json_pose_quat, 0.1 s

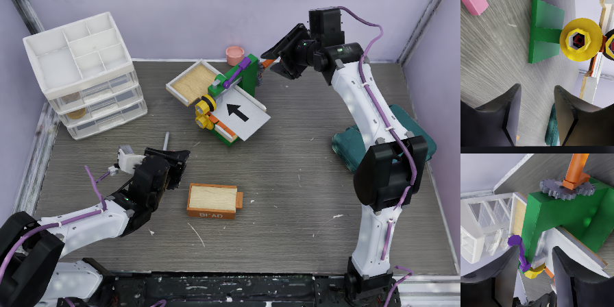R 518 -108 261, 67 43 -60, -29 -59 -75, 36. L 319 121 111, 88 -14 -46, 41 -29 86, 36. Camera -153 4 980, 49 -1 -87, -1 -100 0
{"right": {"position": [0.518, -0.108, 0.261], "rotation": [0.349, -0.848, 0.286, -0.280], "gripper": 0.036}, "left": {"position": [0.319, 0.121, 0.111], "rotation": [0.354, 0.707, 0.481, 0.378], "gripper": 0.036}}

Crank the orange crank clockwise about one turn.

{"right": {"position": [0.549, -0.132, 0.229], "rotation": [0.352, -0.807, 0.361, -0.306]}, "left": {"rotation": [0.353, 0.708, 0.481, 0.378], "gripper": 0.035}}
